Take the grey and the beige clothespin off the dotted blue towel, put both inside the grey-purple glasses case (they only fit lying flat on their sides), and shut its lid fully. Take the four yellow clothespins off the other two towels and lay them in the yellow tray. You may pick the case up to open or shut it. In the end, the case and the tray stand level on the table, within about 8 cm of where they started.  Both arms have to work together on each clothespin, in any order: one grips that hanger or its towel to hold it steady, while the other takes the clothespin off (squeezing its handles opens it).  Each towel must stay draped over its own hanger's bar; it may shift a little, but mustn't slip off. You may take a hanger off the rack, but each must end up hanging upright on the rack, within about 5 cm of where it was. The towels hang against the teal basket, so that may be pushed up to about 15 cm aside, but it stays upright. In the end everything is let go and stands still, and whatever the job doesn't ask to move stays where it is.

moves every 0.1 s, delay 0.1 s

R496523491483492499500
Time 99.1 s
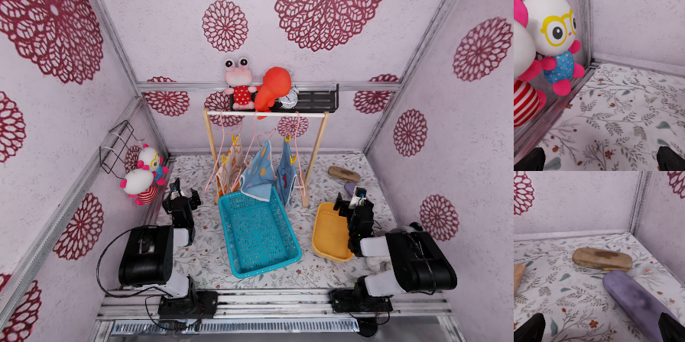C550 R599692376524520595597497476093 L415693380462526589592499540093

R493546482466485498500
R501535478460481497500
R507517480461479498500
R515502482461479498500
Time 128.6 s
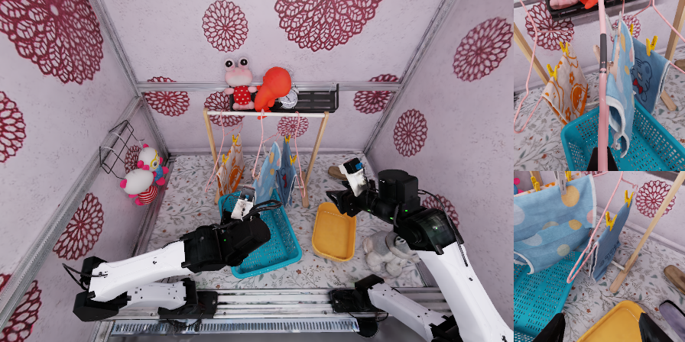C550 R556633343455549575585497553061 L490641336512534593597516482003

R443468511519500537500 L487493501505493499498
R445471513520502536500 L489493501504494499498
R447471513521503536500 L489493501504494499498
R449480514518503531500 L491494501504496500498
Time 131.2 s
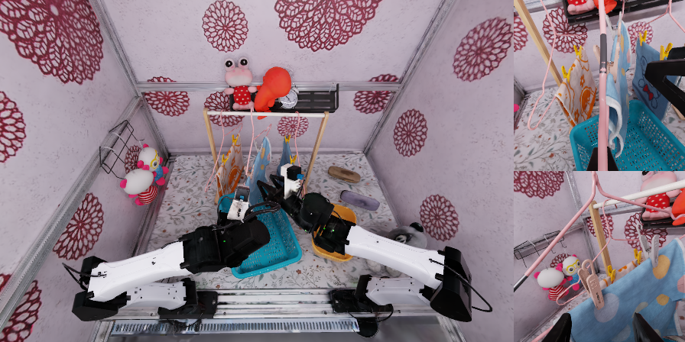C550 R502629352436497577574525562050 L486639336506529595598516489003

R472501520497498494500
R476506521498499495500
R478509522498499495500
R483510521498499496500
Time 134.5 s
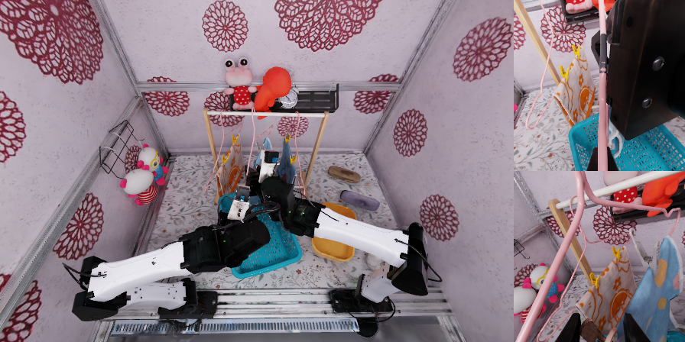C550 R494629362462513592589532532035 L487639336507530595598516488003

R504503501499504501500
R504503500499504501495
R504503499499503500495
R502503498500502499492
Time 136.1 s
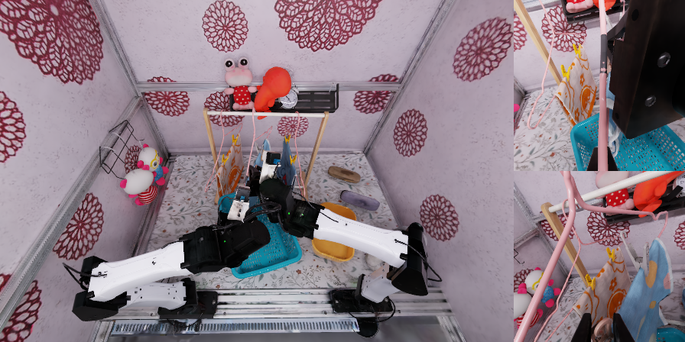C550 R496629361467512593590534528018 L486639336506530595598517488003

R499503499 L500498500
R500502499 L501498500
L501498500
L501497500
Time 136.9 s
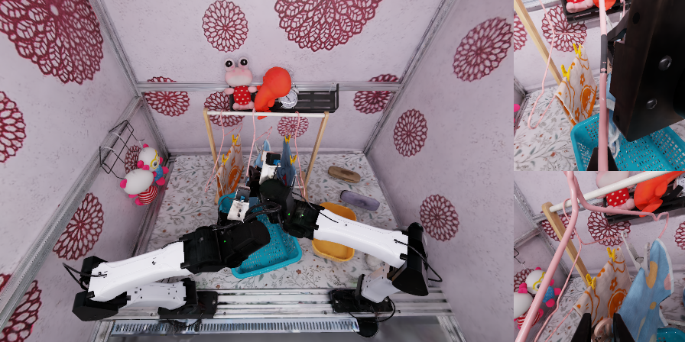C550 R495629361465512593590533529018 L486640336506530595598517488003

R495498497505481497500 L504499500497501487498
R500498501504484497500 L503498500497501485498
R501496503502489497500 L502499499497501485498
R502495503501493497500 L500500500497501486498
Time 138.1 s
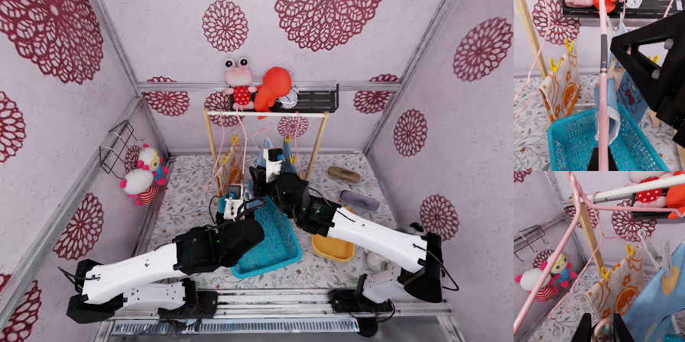C550 R496626358447514583583526549018 L488638335514531594599493488003

R509471503504502506500 L496506501499500503498
R509471503504502507500 L497505501499500503498
R509471503504502507500 L497504500499500504498
R509471503504502507500 L497504500500500504498
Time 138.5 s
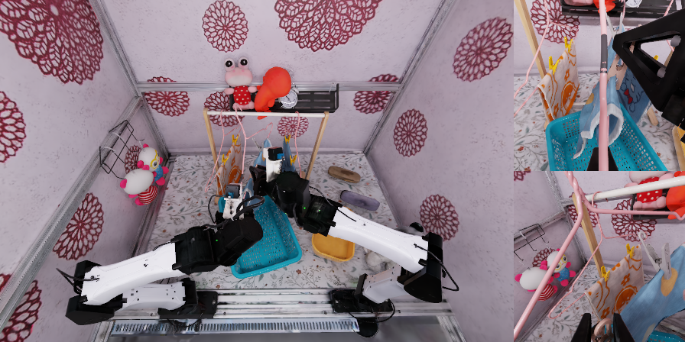C550 R496626358446515583583526549018 L487638336514532594599492487003

R508473503504503507500 L498504500500500503498
R508478502503503506500 L499503500
R504489502502502503500 L502501499
R499499502 L504500498
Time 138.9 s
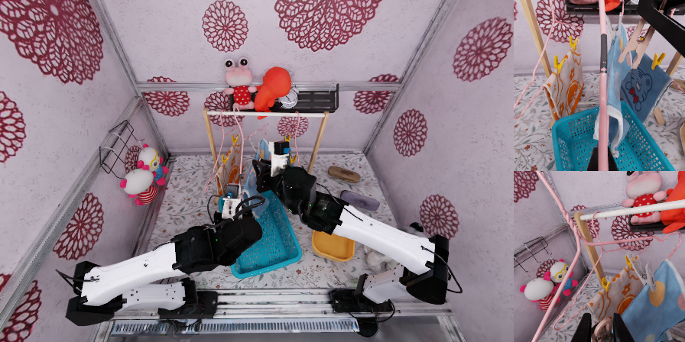C550 R499618358447509584583529548018 L486639336512532594599495489003

R496505502 L504500498
R496505502 L504500498
R496505502 L503499499
R495506501 L503499499
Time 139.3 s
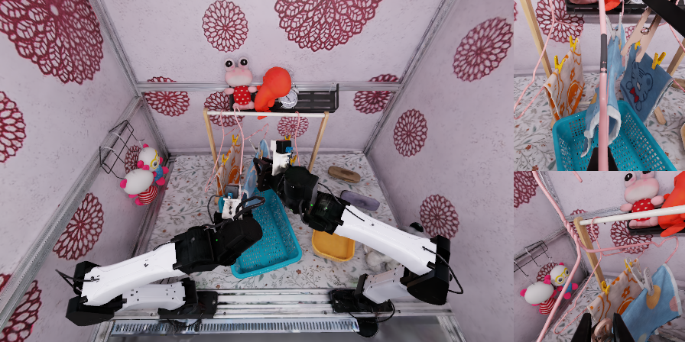C550 R499617359448508585583529548018 L486639336511532594599496489003

R496506501 L503499499
R496506501 L503499499
R498504500 L503499499
R499502500 L502499500
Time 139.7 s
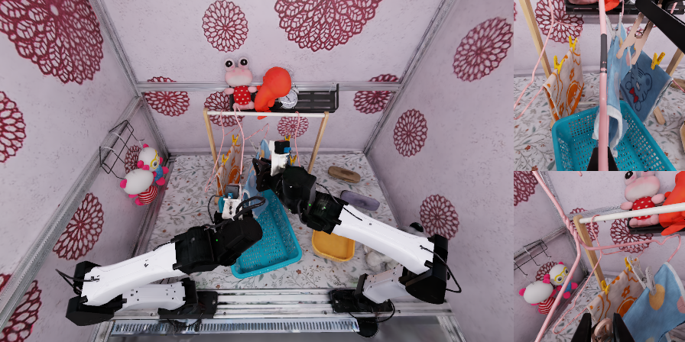C550 R498618359448508585583529548018 L486639336512532594599496489003

hold
hold
hold
hold
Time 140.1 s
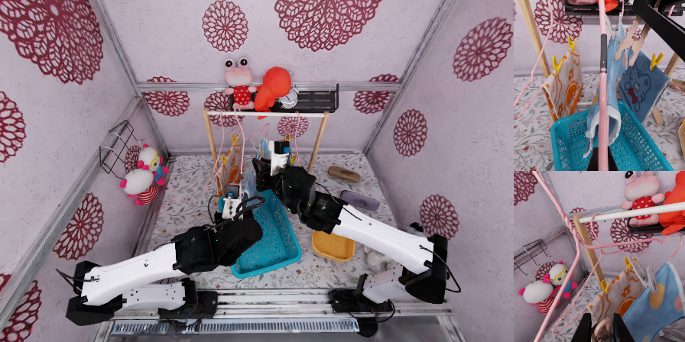C550 R498618359448508585583529548018 L486639336512532594599495489003

hold
hold
hold
hold
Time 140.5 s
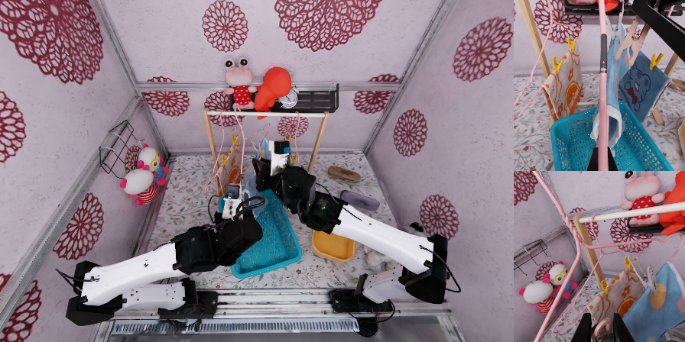C550 R498618359448508585583529548018 L486639336512532594599495489003

hold
hold
hold
hold
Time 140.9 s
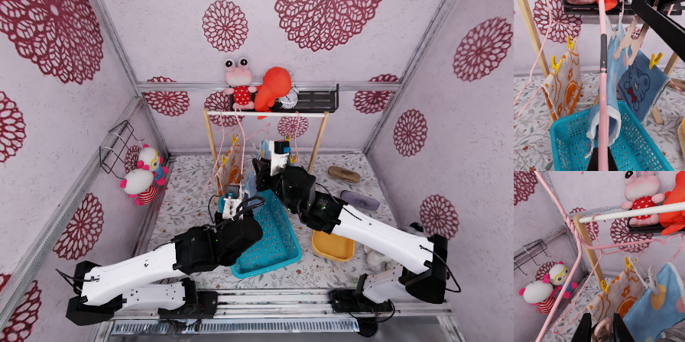C550 R498618359448508585583529548018 L486639336513532594599495488003

hold
hold
hold
hold
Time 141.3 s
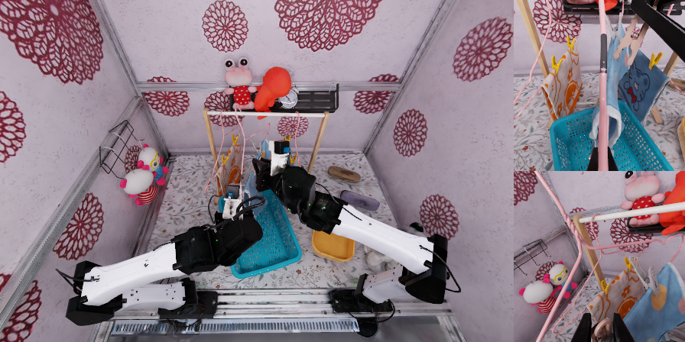C550 R498618359448508585583529548018 L486639336513532594599495488003

hold
hold
hold
hold
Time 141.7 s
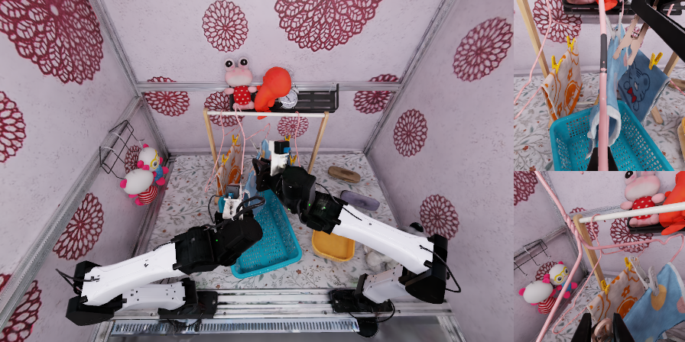C550 R498618359448508585583529548018 L486639336513532594599495488003

hold
hold
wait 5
R510504493499499498500
R520508487498499497500
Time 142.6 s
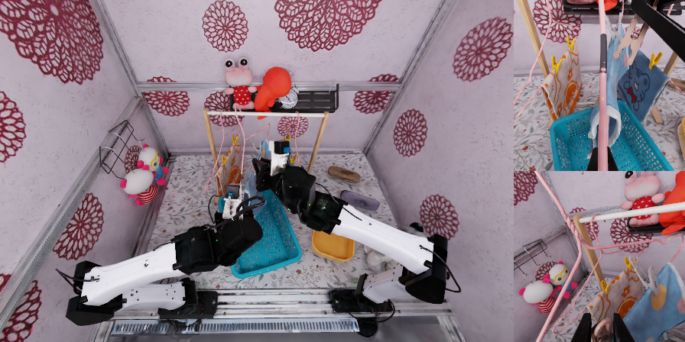C550 R498618359448509585583529548018 L486639336513532594599495488003

R537514476496497493500
R550511466495495492500
R557512464492493488500
R558519467490491483500
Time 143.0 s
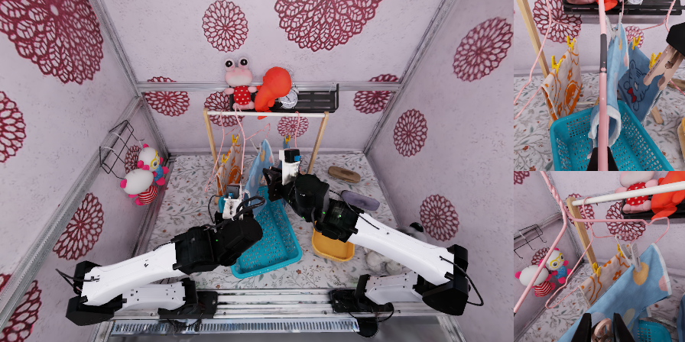C550 R509623352447516583583526549018 L486639336513532594599495488003

R559530471487490477500 L496499500502498507498
R559541472484488472500 L492499501504495513498
R559544470483486471500 L492498501506494517498
R559539468483484471500 L494499500506494519498
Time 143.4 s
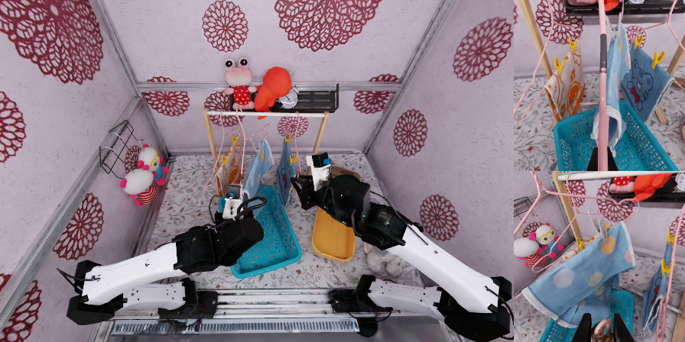C550 R532629346447537577585514552018 L486639336509531595599502490003

R560530471486484473500 L496499500506495516498
R559526474488484474500 L497498500505496514498
R559528484489486474500 L496497500504497509498
R557529492489487473500 L495496500503497506498
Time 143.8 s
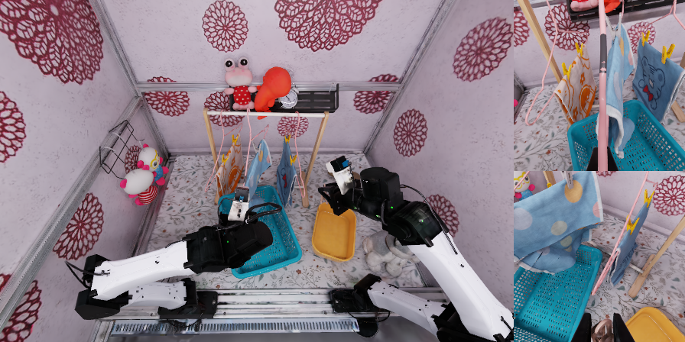C550 R554636344456559568584499554018 L487640336503529596599514492003

R555530504489488473500 L495496500503497504498
R552531512489489473500 L496497500502498504498
R549533519490489474500 L497498500502498504498
R548533524490489474500 L497498500502498503498
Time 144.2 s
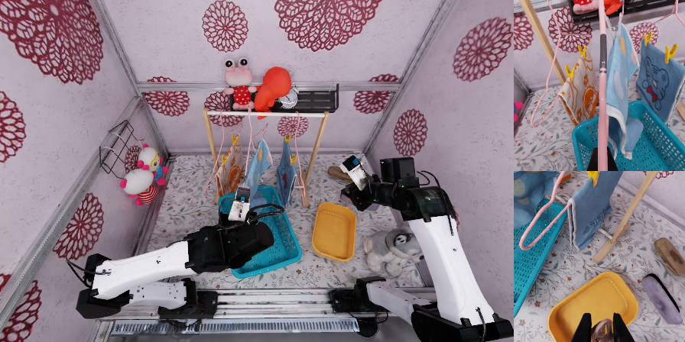C550 R575647351474577558581484557018 L486639336502528596598517493003

R546531528491489475500 L498499500
R548530532492490474500
R549532531491490474500
R549530531490490474500
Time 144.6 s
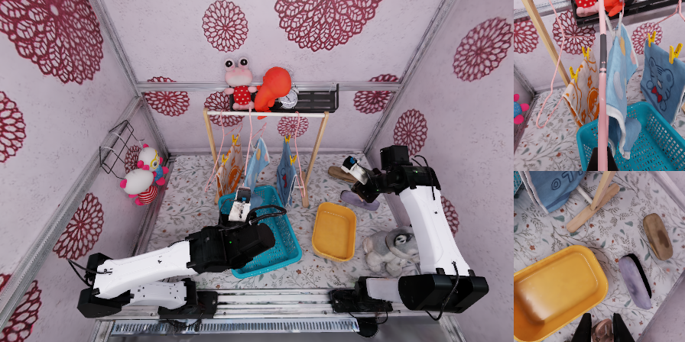C550 R589660362489588546571475566018 L485639336500527596598519495003

R550530532488489476500
R550530532486489477500
R551531532483489480500
R550530531481488482500
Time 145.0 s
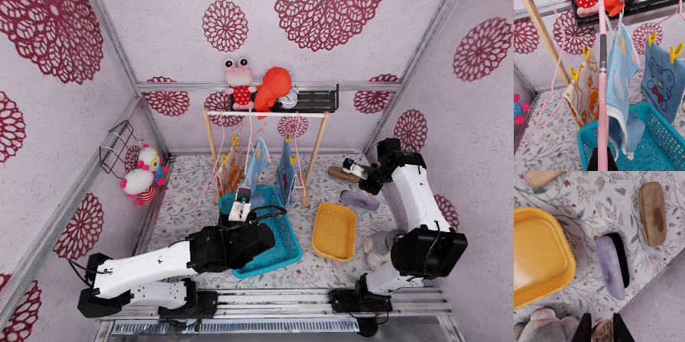C550 R602670372503594534560471575018 L485639336500527596598520495003

R548533530480489486500
R545537526479489489500
R537542517478491493500
R530544510478493497500
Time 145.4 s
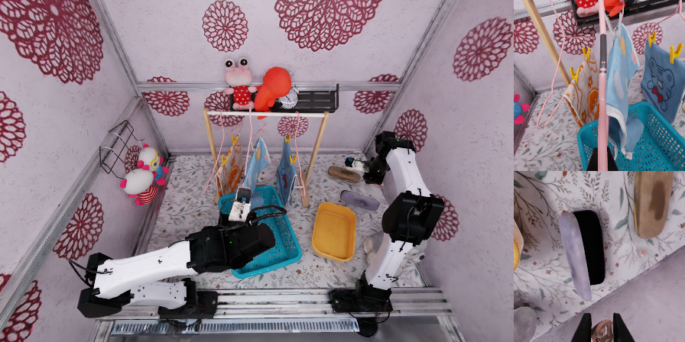C550 R618682387513597520549476584018 L485639336500527596598520495003

R523546501479495500500
R519546497480497502500
R514538493483499503500
R510530492486499503500
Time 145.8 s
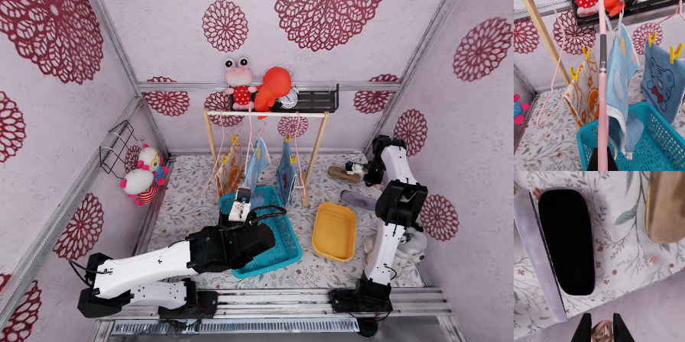C550 R626698394514599505545489589018 L485639336500527596598519495003

R504516489490499502500
R500505487492499501500
R499499487493500501500
R499499487494500501500
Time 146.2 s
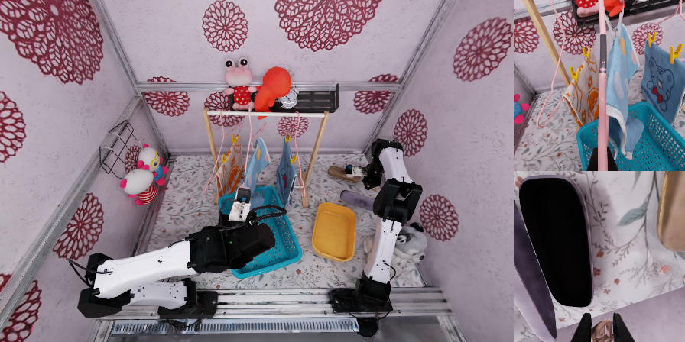C550 R628704394513599500545494589018 L485639336500527596598519495003

R498500487494500501500
R498502487493500501500
R498502488494500501500
R499501491495500501500
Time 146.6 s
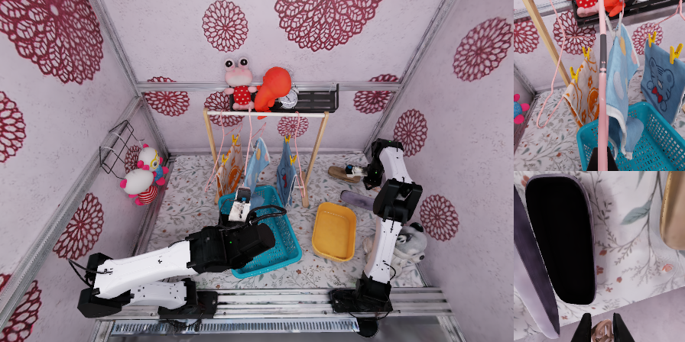C550 R628704393512599498545496589018 L485639336500527596598519495003

R500501494497500501500
R500501498
hold
hold
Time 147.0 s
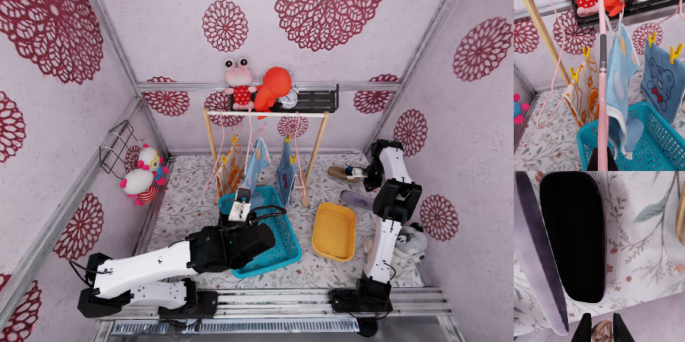C550 R627704391511599494545500589018 L485639336500527596598519495003

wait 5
R498506498498499501500
R497512496496498502500
R496519495494497503500
R495523493492497504500
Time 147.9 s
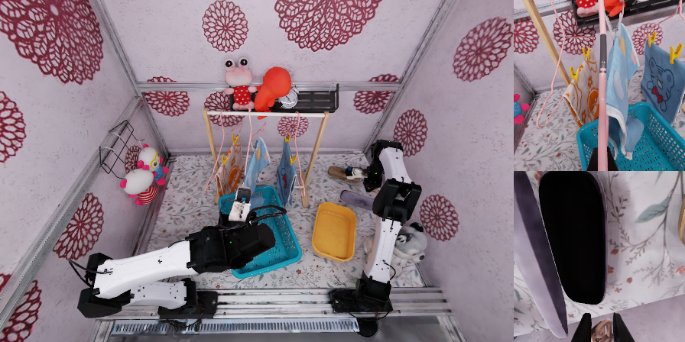C550 R628705391511599493544502590018 L485639336500527596598519495003

R494523492492498504500
R493519492493498504500
R493513492495499504500
R492511491495499504500
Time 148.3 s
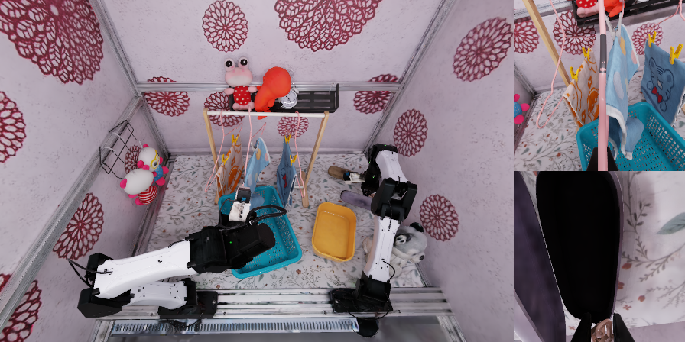C550 R627712390509599486542509590018 L485639336500527596598519495003

R491512490494499504500
R491514489494500504500
R491513490494500504500
R492509491495500504500
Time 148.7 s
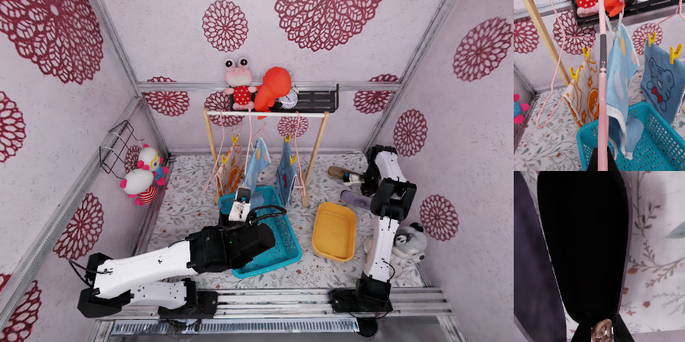C550 R627714389508598484541512590018 L485639336500527596598519495003

R493506494497500503500
R493504494497500503500
R493503494498500503500
R493503494498500503500
R493503495498500503500
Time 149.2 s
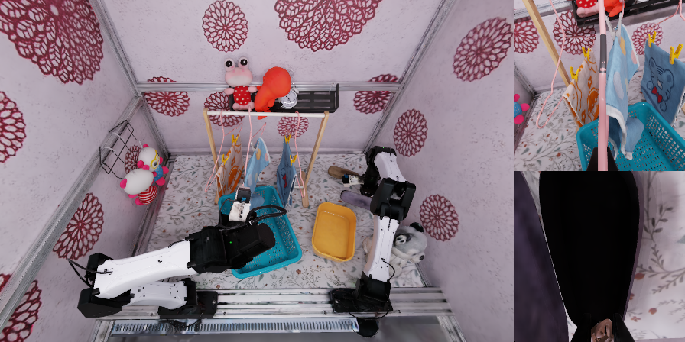C550 R626716387507598481541514590018 L485639336500527596598519495003

R496499499
R498497500
R499497500
R499498500
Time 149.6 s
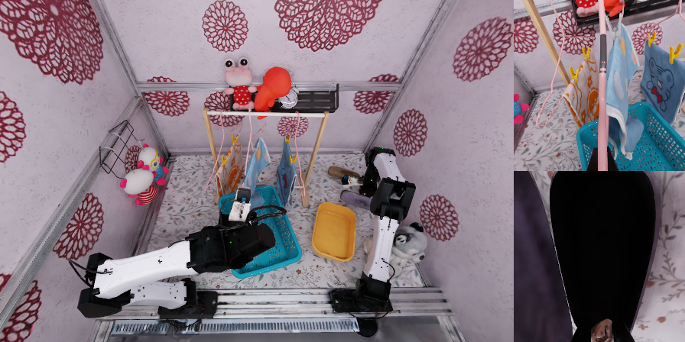C550 R625717386505598480541516590018 L485639336500527596598519495003

R500498501
R500498501
R501498501
R501498501
R501498501
R500498501
R500498501
R501498501
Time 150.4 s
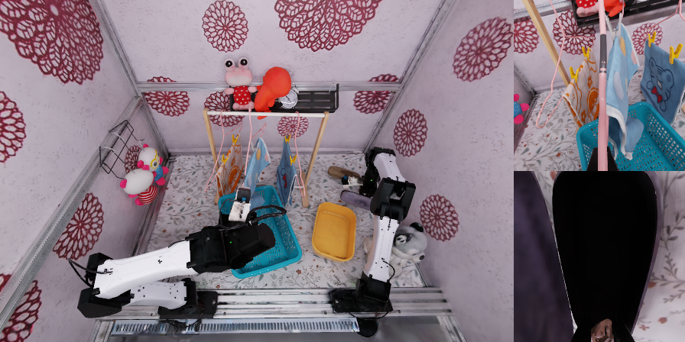C550 R625717386505598480541517590018 L485639336500527596598519495003

R501498501
R501498501
hold
hold
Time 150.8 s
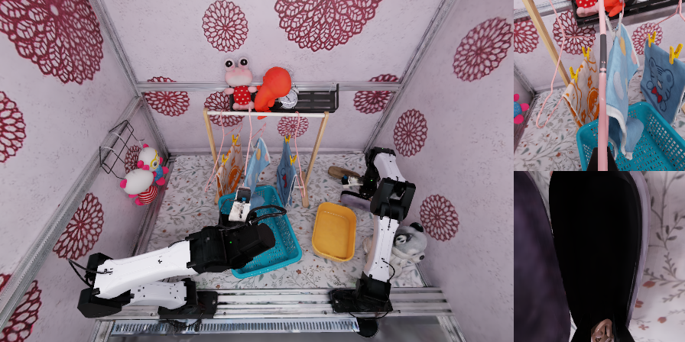C550 R625717386505598480541517590018 L485639336500527596598519495003

hold
R500499500500500499514
R500499500
R500499500
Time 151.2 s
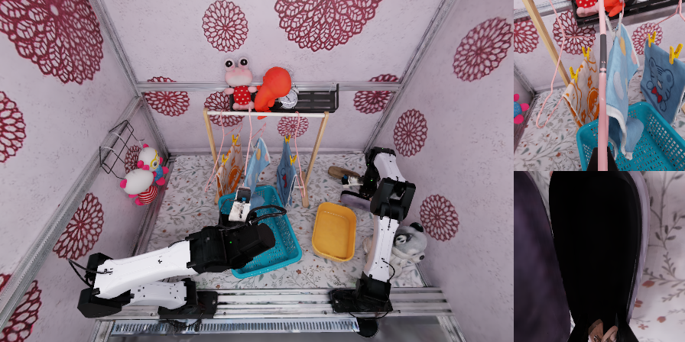C550 R625717386505598480541516590027 L485639336500527596598519495003

R501499500500500499493
R502499501
R502499501
R501499501500500500508
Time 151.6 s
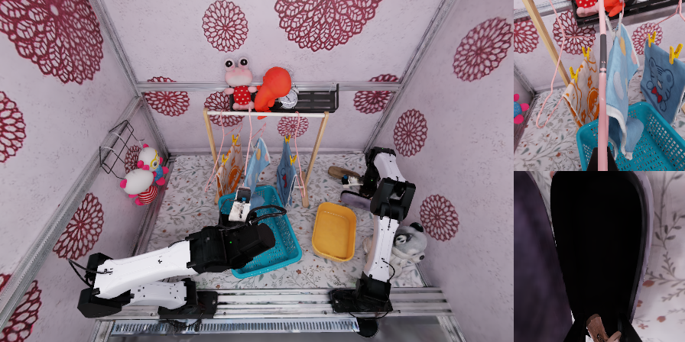C550 R625716387505598480541516590026 L485639336500527596598519495003

R501501500499500500508
R501502499499500500510
R501503500499500500506
R500505499
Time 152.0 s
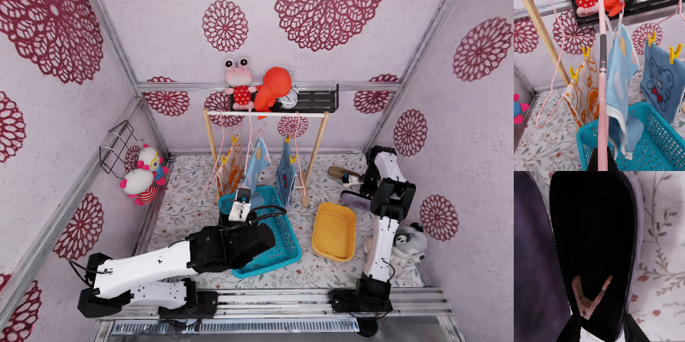C550 R625715387505598481541515590037 L485639336500527596598519495003

R500505499
R501501502501500499500
R503496505503500498500
R504491509505500497500
R506486512507500497500
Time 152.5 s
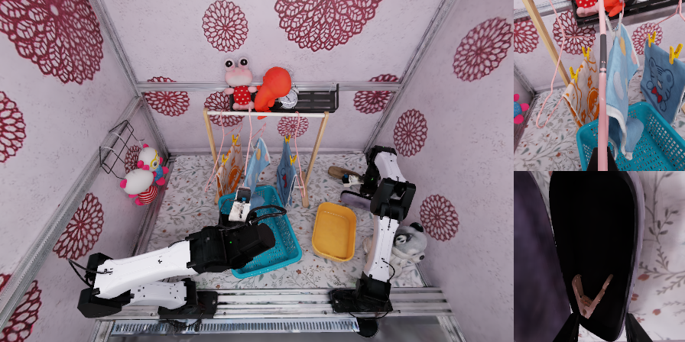C550 R626715387506598481541515590038 L485639336500527596598519495003

R506476515511500496500
R506469514512500495500
R503460514515501494500
R502450514518502494500
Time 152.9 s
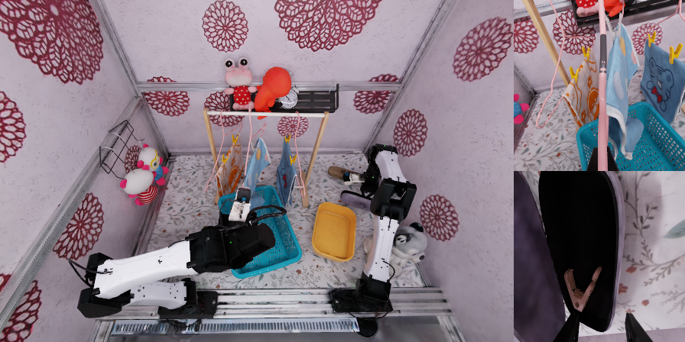C550 R627712389508599486541510591038 L485639336500527596598519495003

R494442509522505496500
R486440505523507499500
R472443492524510504500
R460446484525513508500
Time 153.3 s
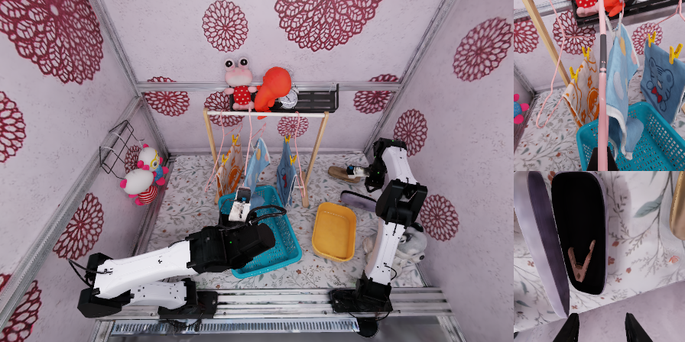C550 R626697389512599501544494589038 L485639336500527596598519495003

R449448472525515512500
R444446469526516515500
R441446468526516517500
R440448466525516520500
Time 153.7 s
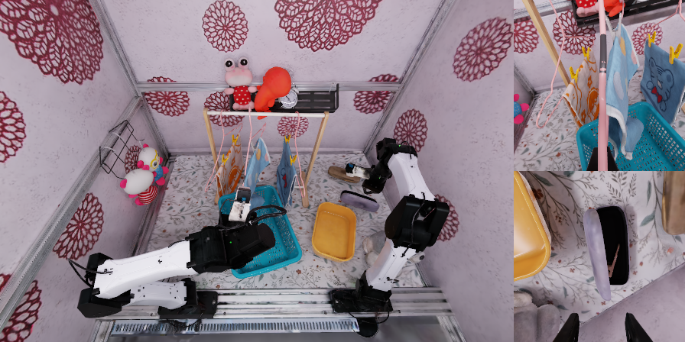C550 R611681375505598517556482581038 L485639336500527596598519495003

R439450466522515523500
R438451465520515525500
R440450467518514528500
R441450467516514530500
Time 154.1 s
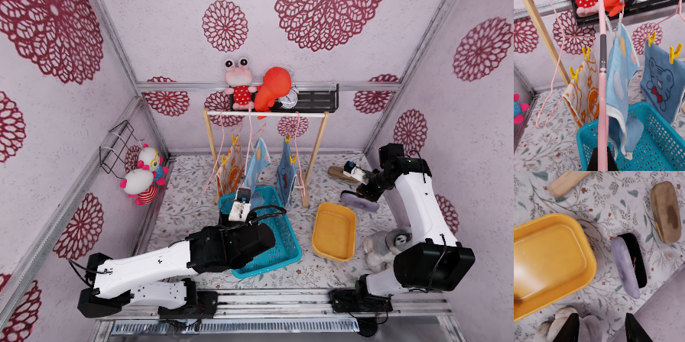C550 R594665361493592538569477569038 L485639336500527596598519495003

R445448472517515531500
R447446477518516531500
R446443487522517532500
R445439497527518533500
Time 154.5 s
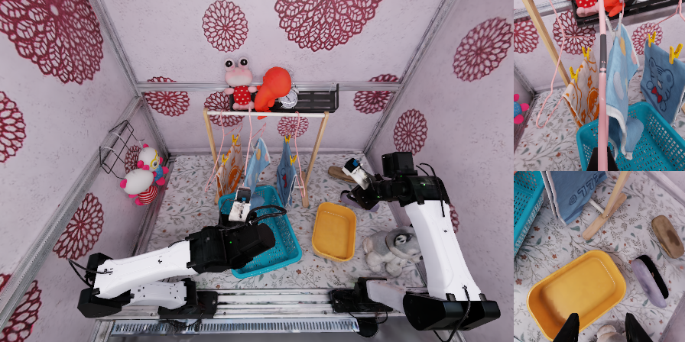C550 R575648349475579557582486555038 L485639336500527596598519495003

R440438509531517534500
R438436518533517535500
R437438531534518536500
R439439539534519537500
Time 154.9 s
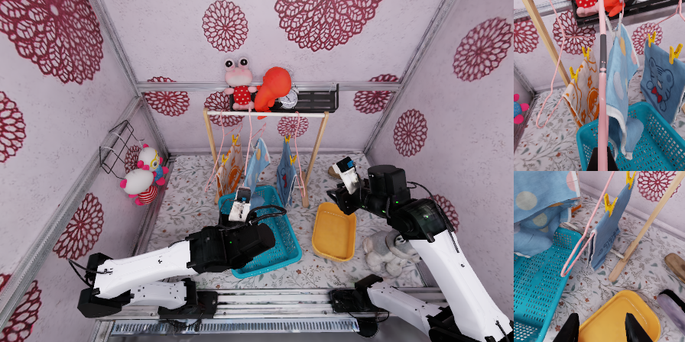C550 R555637346462558572586494550038 L485639336500527596598519495003

R443444546534521537500
R446446548533522536500
R448455547529520532500
R448462543525518529500
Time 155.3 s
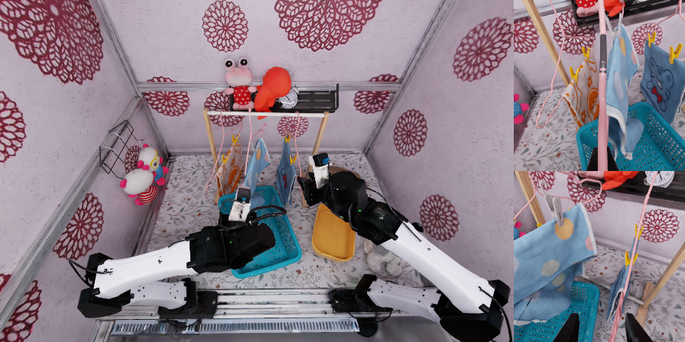C550 R533633357462533586592502540038 L485639336500527596598519495003

R447469537520514524508
R445474531516510520508
R454469522513506518509
R464460515512504518505
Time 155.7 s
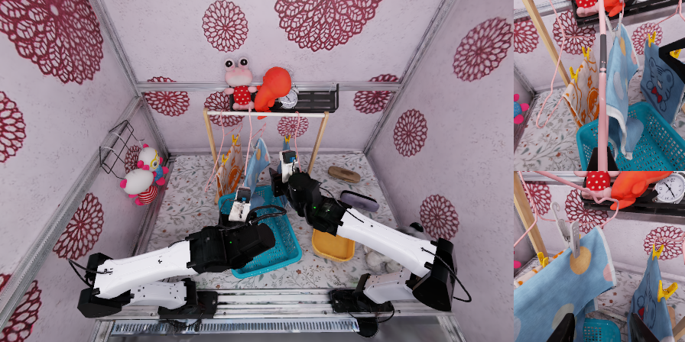C550 R510638369468520593595504532047 L485639336500527596598519495003

R484457507511504518500
R495460502509503516500
R501467500508502514500
R501471500507502512500
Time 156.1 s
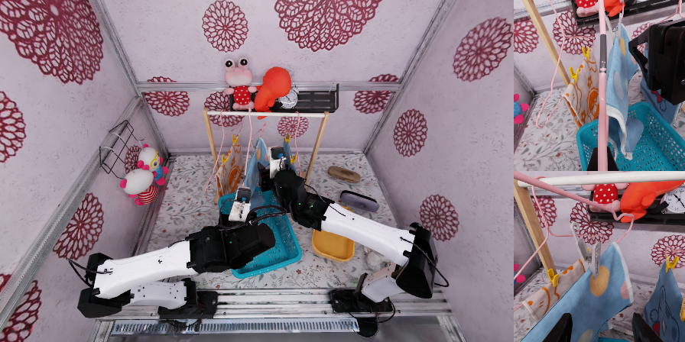C550 R506634371469515594595507530049 L485639336500527596598519495003

R500472500506501512500
R500473499506501512500
R500475499506501511500
R500480499505501509500
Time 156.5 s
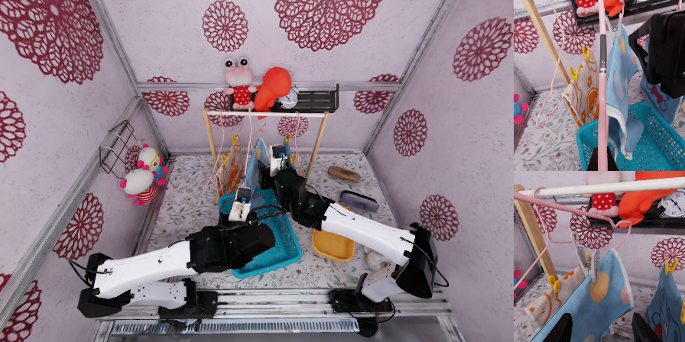C550 R506631371470511595595511529049 L485639336500527596598519495003

R500485499504500506500
R501490499502500504500
R501494499
R501497499
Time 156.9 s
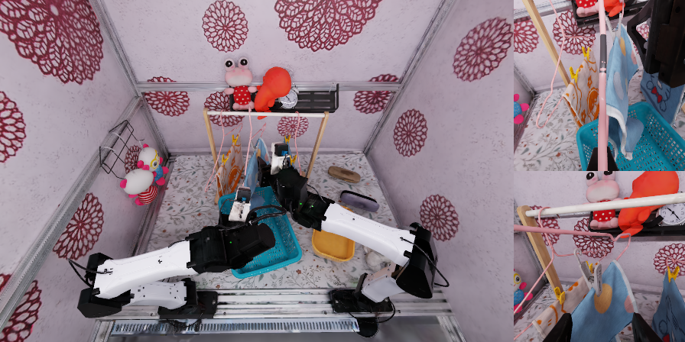C550 R506628371470506595594515529049 L485639336500527596598519495003

R501498499
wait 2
R495511503492495494500
R489523507483491489500
R485516518481489490500
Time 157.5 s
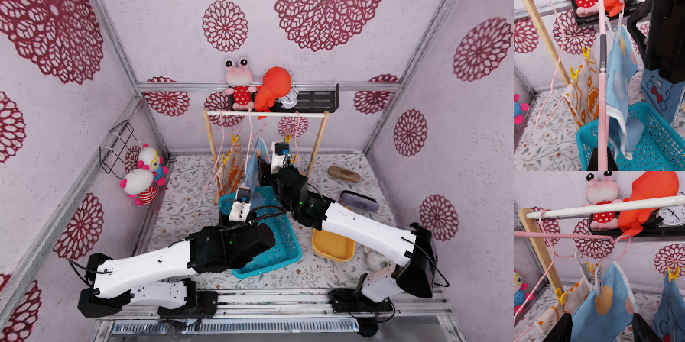C550 R506626371468508595594516530049 L485639336500527596598519495003

R482517529480490490500
R480524535482492490500
R479528534484493491500
R480535530487494492500
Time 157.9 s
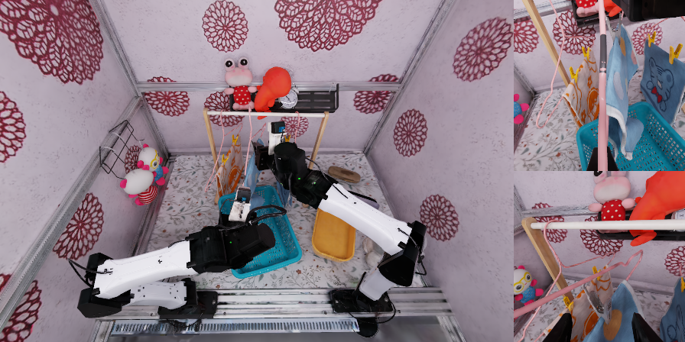C550 R502619380463518591592518534049 L485639336500527596598519495003

R482536528490495493500
R484536526492497494500
R485533526494498495500
R489527519495498496500
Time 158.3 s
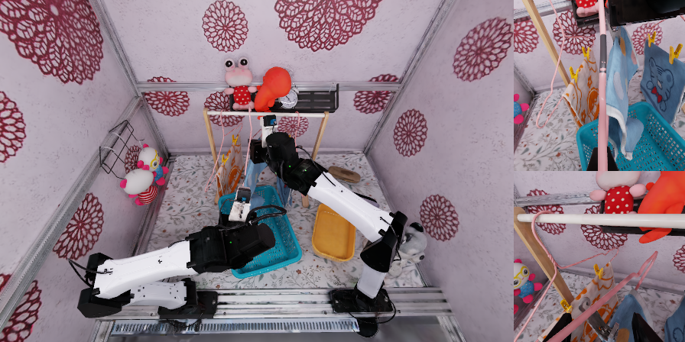C550 R497623388461524589592517536049 L485639336500527596598519495003

R494523512496499496500
R496520507496499496500
R497518506496499497500
R497518506496499496500
